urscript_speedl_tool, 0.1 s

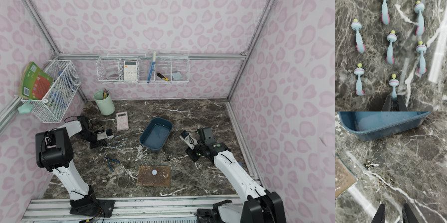R 111 752 364, -41 82 39, 69 0 72, 23. L -392 859 457, 41 91 10, 26 -1 -97, 8. Camera 877, 0 76 64, 100 0 0

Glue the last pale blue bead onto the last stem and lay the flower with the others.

speedl(in_tool([0.000, -0.005, 0.000, 0.00, 0.00, 0.00]), a=5) # right
rq_move(191) # right
speedl(in_tool([0.000, 0.000, 0.000, 0.00, 0.00, 0.00]), a=5) # left
rq_move(255) # left
